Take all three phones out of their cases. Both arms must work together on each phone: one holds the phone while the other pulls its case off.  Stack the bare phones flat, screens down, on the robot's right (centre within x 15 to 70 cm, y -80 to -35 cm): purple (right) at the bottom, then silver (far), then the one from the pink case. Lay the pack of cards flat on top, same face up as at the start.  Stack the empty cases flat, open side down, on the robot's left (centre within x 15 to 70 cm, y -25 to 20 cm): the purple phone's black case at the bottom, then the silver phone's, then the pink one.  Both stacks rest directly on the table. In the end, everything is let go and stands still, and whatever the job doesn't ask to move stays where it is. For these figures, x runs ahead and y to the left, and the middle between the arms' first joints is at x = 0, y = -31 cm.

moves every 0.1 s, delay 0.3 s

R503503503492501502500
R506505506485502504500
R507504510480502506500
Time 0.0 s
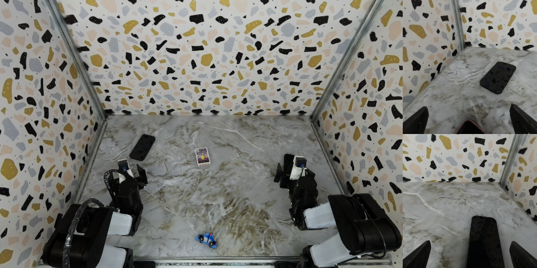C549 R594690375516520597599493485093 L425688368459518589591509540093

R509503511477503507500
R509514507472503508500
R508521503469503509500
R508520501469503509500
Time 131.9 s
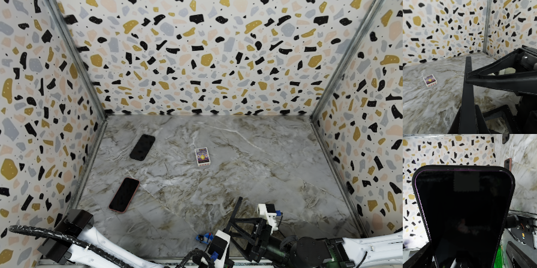C549 R520653301411505546501600491085 L519651297546510588589498454009

R504497503 L500498501
R507495507 L500498500
R510497514
R512500521
R512501522
R509502516499497500500 L503502499
R504503508499494500500 L504504498498502501492
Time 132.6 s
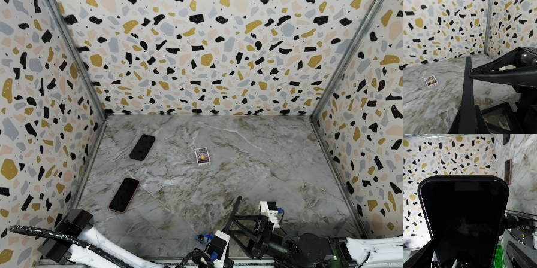C549 R523652304412505547500600491085 L518650297544508589590498456009

R501502501500494500500 L504504498497502501492
R500502500500494501500 L504505498497502501492
R500501501500495501500 L504505498497503502492
R502500505500497502500 L504507498498503503492
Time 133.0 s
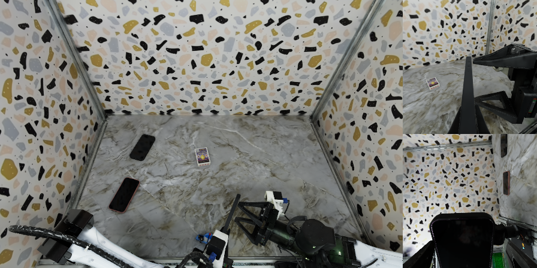C549 R527652312414505550501600490085 L518649298543506590590497457009

R502501505 L504508498498503503492
R502501504501497501500 L503508498498502502492
R503501504501497501500 L502508498498502502492
R502501502501497502500 L502508499498502502492
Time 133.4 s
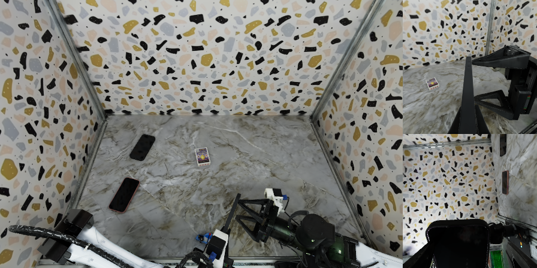C549 R528653314413506548502599490085 L518648298543506590590497457009

R500500499501498502500 L502507499499502502492
R499500498 L501506499
R498499498 L501505499
R499497499 L501502499
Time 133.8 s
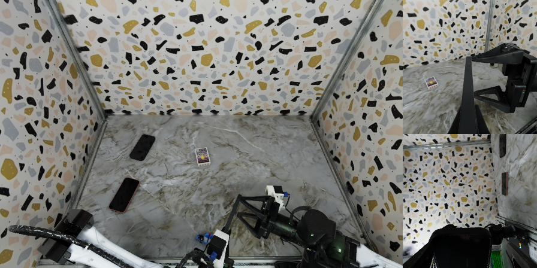C549 R529653316412506547502599490085 L518649297544507590590496456009

R499496499501499503500 L501501499
R499496499501499503500
R499495499501499503500
R499495499
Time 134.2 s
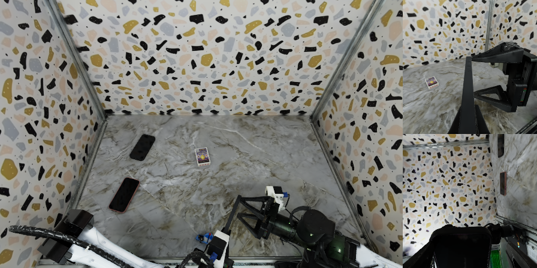C549 R529654316412507547503599490085 L518650297544507590590498456009

R499496499
R499497499
R499497499 L501502499
R499498499 L501502500
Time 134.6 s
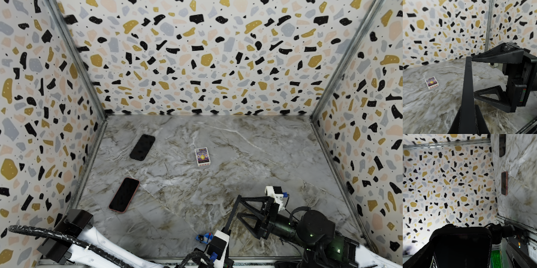C549 R529654315412506547501600490085 L518650297544507589590498456009

R500498500 L501502500
L501502500
L501502499
L501502499
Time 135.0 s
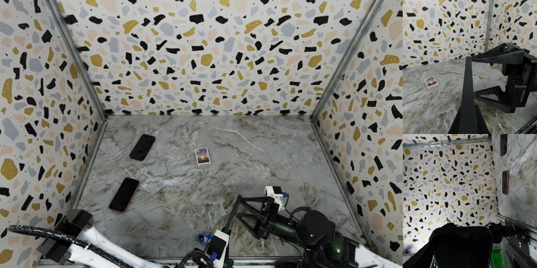C549 R529654315412505546501600490085 L518649297544507589590497456009

L501502499
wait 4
R500498500500500500460
R500498500500500500460
R500502500500500499479
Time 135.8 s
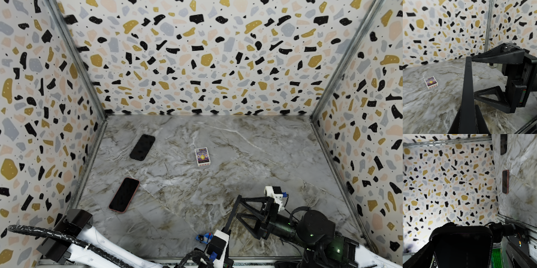C549 R528654315411505546501600490085 L518649297544507589590497456009

R500507500499500497500 L499497500
R500507500499500497500 L499497500
R500507500499500497500 L499497500
R500507500499500497500 L499497500
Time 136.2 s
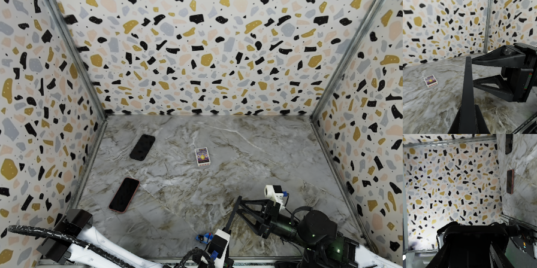C549 R528651315411502546498600492046 L518651298545509589589498455009

R500507500499500497500 L499497500
R500506500499500497500 L499497500
R500506500499500497500 L499497500
R500505500 L499497500
R500503501 L500497500
L500497500
L500497500
R500498501 L500498500
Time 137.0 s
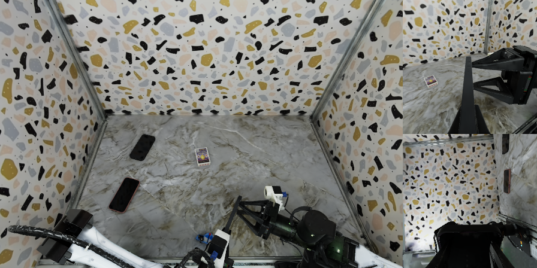C549 R528653315411504545500600491046 L518651298545509589589498455009

R500498501
R500498501
R500498501
R500498501
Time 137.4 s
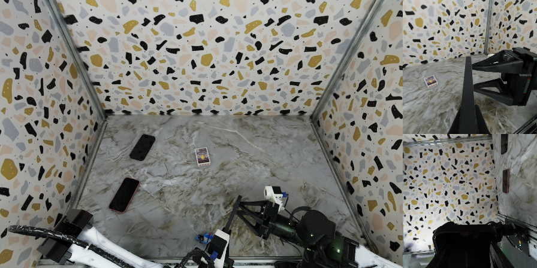C549 R528653315411505545501600491046 L518650298545508589590497456009

R501498501
R501498501
R501496501500501501540
R501494501500501501540
R501490501500501502523
R501485500501500503500 L501502499
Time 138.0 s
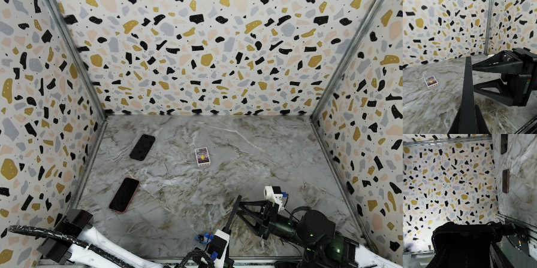C549 R528654315411506545502600490055 L518650298544508589590497456009

R501485500501500503500 L501503499
R501486500502500504500 L501503499
R501488500502501504500 L501503499
R501489500502501504500 L501503499
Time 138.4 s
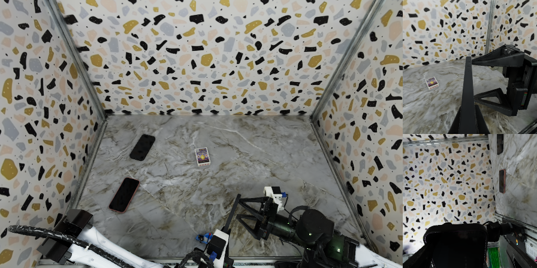C549 R528654315411509545504599489086 L518649298543506590590497457009

R501489500502500504500 L501502499
R501489500502501504500 L501502499
R501489499502500504500
R501489500502500504500
